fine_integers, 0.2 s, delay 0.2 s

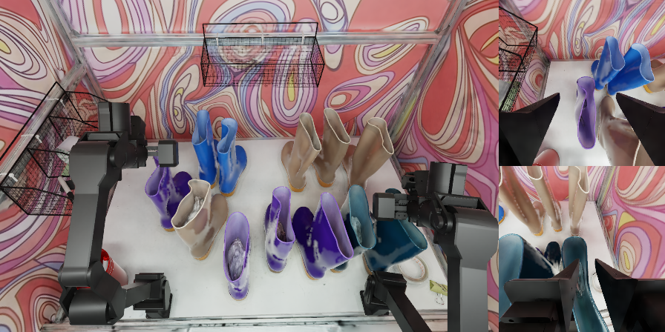R 159 -342 282, 64 -17 -75, -14 -98 11, 24. L 282 303 348, 71 0 -71, 0 -100 0, 86. Camera -208 43 874, 64 0 -77, -1 -100 -1
15904,-34226,28223,28022,-1448,10411,2416,28221,30325,34844,-29021,96,-11972,8600

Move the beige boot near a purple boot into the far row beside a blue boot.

18909,-33823,32751,28210,-1503,10815,8586,22845,23864,33779,-29498,3473,-12137,8558
